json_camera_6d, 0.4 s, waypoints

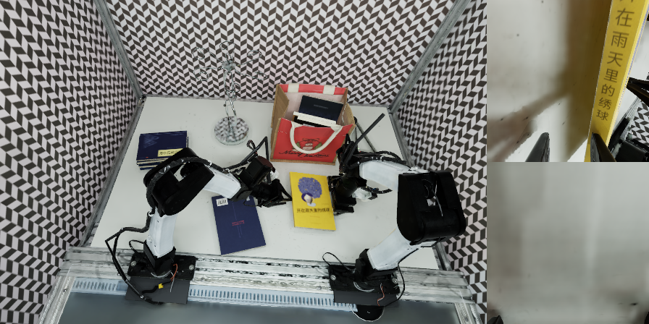R 319 137 932, -7 55 83, -2 84 -55, 84. L 148 131 918, 80 34 50, 60 -47 -64, 24. Camera 867, 0 -55 -83
{"right": {"position": [0.319, 0.137, 0.932], "rotation": [0.997, 0.055, 0.051, -0.018, 0.835, -0.549], "gripper": 0.084}, "left": {"position": [0.148, 0.131, 0.918], "rotation": [-0.012, -0.812, 0.584, 0.603, -0.472, -0.643], "gripper": 0.024}}

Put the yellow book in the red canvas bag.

{"right": {"position": [0.324, 0.141, 0.935], "rotation": [0.996, 0.062, 0.067, -0.014, 0.832, -0.555], "gripper": 0.085}, "left": {"position": [0.192, 0.103, 0.871], "rotation": [0.039, -0.828, 0.560, 0.257, -0.533, -0.806], "gripper": 0.033}}
